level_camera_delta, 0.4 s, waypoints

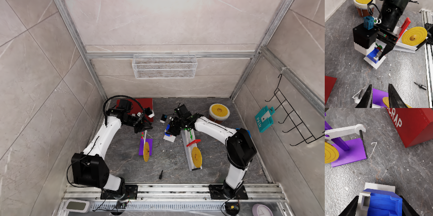R 38 768 458, -59 79 20, 29 -3 96, 59. L -75 662 415, 77 62 13, 24 -9 -97, 24. Camera 901, 0 77 64, 100 0 0

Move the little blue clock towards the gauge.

R512531485499482506459 L500500500499501500501
